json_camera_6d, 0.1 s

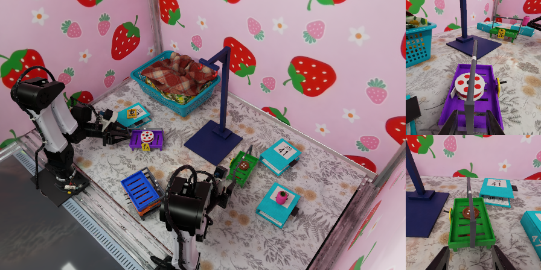R 84 156 1101, 57 -47 68, 81 44 -38, 48. L -300 -4 1272, 98 10 18, 4 75 -66, 32. Camera 1025, -1 -65 -76
{"right": {"position": [0.084, 0.156, 1.101], "rotation": [0.118, -0.770, -0.627, 0.814, 0.436, -0.383], "gripper": 0.048}, "left": {"position": [-0.300, -0.004, 1.272], "rotation": [0.200, -0.652, -0.731, 0.039, 0.751, -0.659], "gripper": 0.032}}

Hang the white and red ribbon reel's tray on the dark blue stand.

{"right": {"position": [0.084, 0.156, 1.101], "rotation": [0.120, -0.771, -0.626, 0.813, 0.438, -0.383], "gripper": 0.049}, "left": {"position": [-0.300, -0.006, 1.273], "rotation": [0.202, -0.652, -0.731, 0.061, 0.753, -0.655], "gripper": 0.030}}
